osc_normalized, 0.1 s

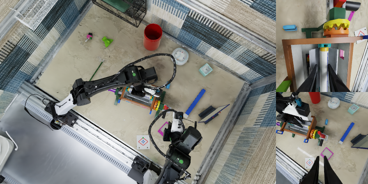R 266 -251 240, 48 37 -79, 50 -86 -11, 13. L 342 -53 129, -8 -32 -94, -97 -19 15, 26. Camera 163 -126 1189, 16 9 -98, 53 -85 0

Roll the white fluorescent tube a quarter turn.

[0.000, 0.000, 0.000, 0.000, 0.000, 0.000, 0.72, 0.001, -0.002, 0.000, 0.000, 0.000, 0.000, 0.45]
